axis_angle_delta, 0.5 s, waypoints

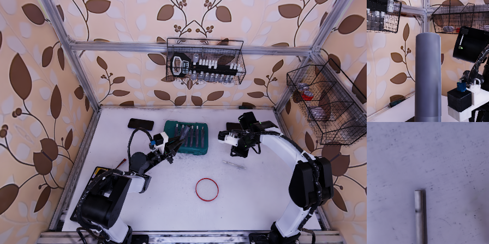R 362 -176 109, 14 26 -96, 92 -38 3, 21. L 334 79 254, 51 -82 25, -85 -53 1, 13. Camera -107 92 909, 63 -3 -77, -2 -100 3

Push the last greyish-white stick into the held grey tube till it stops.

right position: -1.2 -1.5 -1.3; rotation: -0.70 0.66 0.26 6.2; gripper: 2.2
left position: 0.0 0.0 0.0; gripper: 0.0
